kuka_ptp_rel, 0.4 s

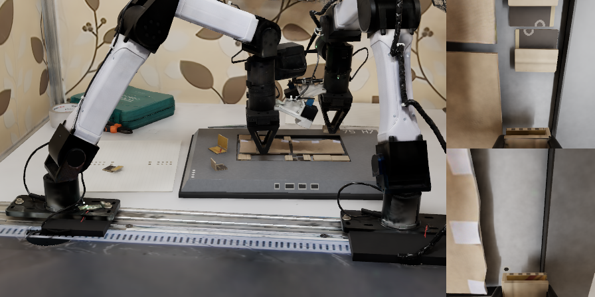R joints 13 116 90 -61 -1 -81, 382 -207 64, 4 4 -100, 100 8 4, 26. L joints -56 125 103 -66 0 29, 250 -53 60, 3 -4 -100, -100 -9 -3, 28. Camera -973 -93 534, 93 10 -37, 10 -99 0

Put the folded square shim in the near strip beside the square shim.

R: PTP_REL {A1 0.06, A2 -0.01, A3 -0.04, A4 -0.07, A5 -0.04, A6 -0.08}
R: GRIP(23.7)
L: PTP_REL {A1 0.05, A2 0.30, A3 0.17, A4 -0.02, A5 0.08, A6 0.17}
L: GRIP(25.4)
